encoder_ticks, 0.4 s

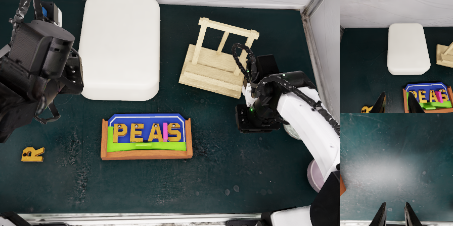R joints 9 90 66 -66 0 8, 264 -263 106, 0 0 -100, 1 -100 0, 26. L joints -35 78 94 -64 -23 -23, 317 166 342, 73 -2 -68, -4 -100 -1, 32. Camera -5 5 860, 38 -7 -92, -3 -100 7
2151,3068,2793,1297,2044,2141,26,1651,2938,3114,1325,1783,1787,32

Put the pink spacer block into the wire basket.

2151,3068,2793,1297,2044,2141,26,1536,2998,3063,1376,1701,1646,32
